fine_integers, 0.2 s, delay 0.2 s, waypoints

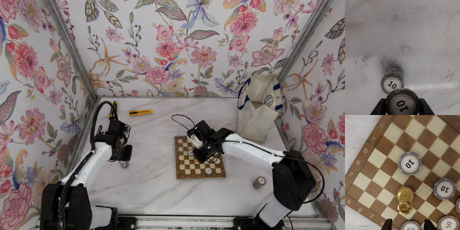R 284 -72 97, 24 16 -96, 61 -79 2, 37. L 273 282 107, 29 -1 -96, -6 -100 -1, 38. Camera -123 54 888, 64 1 -77, 1 -100 0
28413,-7243,9681,-28712,-9811,-4356,3745,27345,28172,10664,-31064,1007,-4576,3810

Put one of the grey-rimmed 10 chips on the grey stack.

28355,-7113,9760,-28662,-9713,-4362,3646,27209,28937,10823,-31046,988,-4865,2736
